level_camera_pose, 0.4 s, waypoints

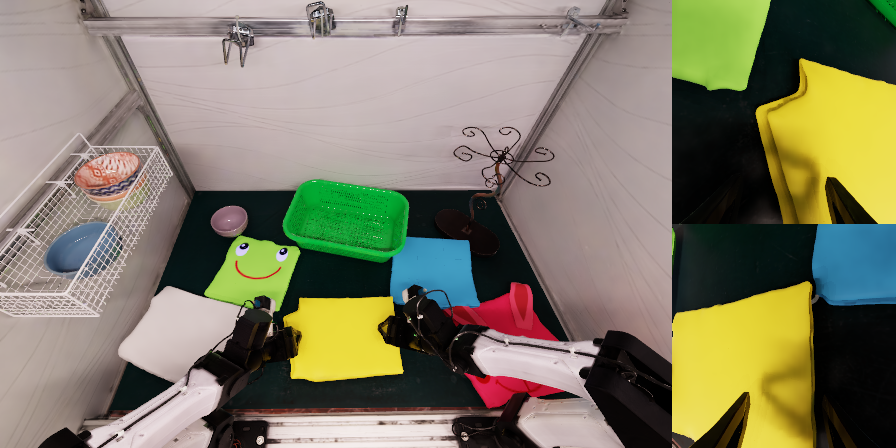R 145 764 285, -43 79 44, 88 48 -1, 62. L -126 765 266, 36 76 54, 90 -43 -1, 64. Camera 793, 0 77 64, 100 0 0
R536691321457579544588548499062 L469691317536576554590457499064

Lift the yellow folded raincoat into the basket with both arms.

R536692322457578545588548500062 L469692318537575555590457498064
